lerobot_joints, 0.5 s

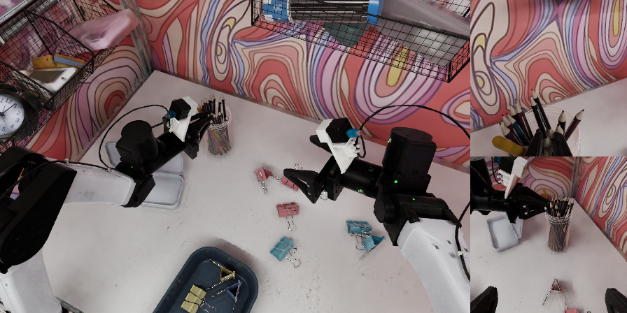R joints 18 120 95 -8 -55 -27, 476 -8 216, 22 92 -32, 97 -24 -2, 93. L joints -2 115 50 62 20 8, 520 234 166, 93 -37 -3, -37 -92 -11, 9. Camera 135 -10 722, 48 21 -85, 40 -92 0
{"right_j1.pos": 18.3, "right_j2.pos": 120.3, "right_j3.pos": 95.0, "right_j4.pos": -8.0, "right_j5.pos": -54.6, "right_j6.pos": -26.7, "right_grip.pos": 100, "left_j1.pos": -1.6, "left_j2.pos": 115.2, "left_j3.pos": 50.3, "left_j4.pos": 62.5, "left_j5.pos": 19.8, "left_j6.pos": 7.9, "left_grip.pos": 10}

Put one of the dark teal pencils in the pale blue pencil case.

{"right_j1.pos": 18.3, "right_j2.pos": 120.3, "right_j3.pos": 95.0, "right_j4.pos": -8.0, "right_j5.pos": -54.6, "right_j6.pos": -26.7, "right_grip.pos": 100, "left_j1.pos": -1.8, "left_j2.pos": 115.5, "left_j3.pos": 50.9, "left_j4.pos": 61.8, "left_j5.pos": 19.0, "left_j6.pos": 7.8, "left_grip.pos": 9}
